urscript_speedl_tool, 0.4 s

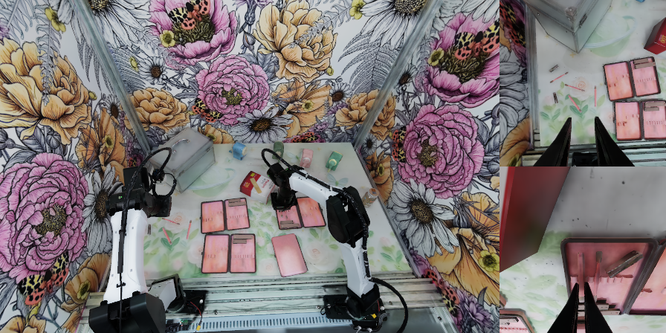R 154 858 481, 0 100 0, 100 0 9, 8. L -284 680 388, 1 88 47, 100 1 -3, 30. Camera 885, 2 76 64, 100 -2 0

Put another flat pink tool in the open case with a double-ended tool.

speedl(in_tool([0.002, 0.005, -0.001, 0.00, 0.00, 0.00]), a=5) # right
rq_move(250) # right
speedl(in_tool([0.000, 0.000, 0.000, 0.00, 0.00, 0.00]), a=5) # left
rq_move(174) # left
